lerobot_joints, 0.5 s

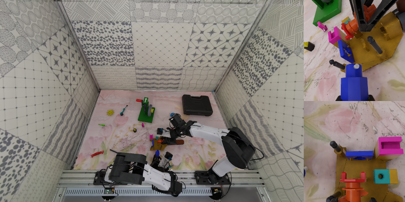R joints 40 93 53 -26 -34 -43, 204 -11 78, -11 64 -76, 99 4 -10, 29. L joints -99 113 63 -65 -59 -83, 100 31 70, 87 9 -49, -20 -83 -51, 25. Camera -116 76 888, 64 -1 -77, 0 -100 2
{"right_j1.pos": 40.4, "right_j2.pos": 93.0, "right_j3.pos": 52.7, "right_j4.pos": -26.0, "right_j5.pos": -33.7, "right_j6.pos": -43.4, "right_grip.pos": 32, "left_j1.pos": -99.3, "left_j2.pos": 113.2, "left_j3.pos": 62.6, "left_j4.pos": -65.0, "left_j5.pos": -58.7, "left_j6.pos": -83.1, "left_grip.pos": 28}

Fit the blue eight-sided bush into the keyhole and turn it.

{"right_j1.pos": 40.2, "right_j2.pos": 95.5, "right_j3.pos": 49.5, "right_j4.pos": -18.0, "right_j5.pos": -34.1, "right_j6.pos": -43.0, "right_grip.pos": 0, "left_j1.pos": -99.4, "left_j2.pos": 113.6, "left_j3.pos": 62.9, "left_j4.pos": -66.1, "left_j5.pos": -59.2, "left_j6.pos": -83.7, "left_grip.pos": 1}
